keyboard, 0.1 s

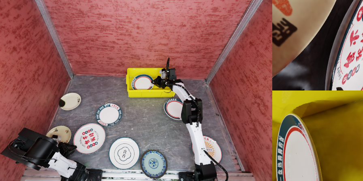R 166 826 759, -63 57 52, 71 70 9, 6. L -326 861 253, 56 70 45, 52 -72 46, 29. Camera 883, 3 78 63, 100 -4 0

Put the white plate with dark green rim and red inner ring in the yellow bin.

R> a1 r4 i1 l1 z12 L> d4 f1 w3 x1
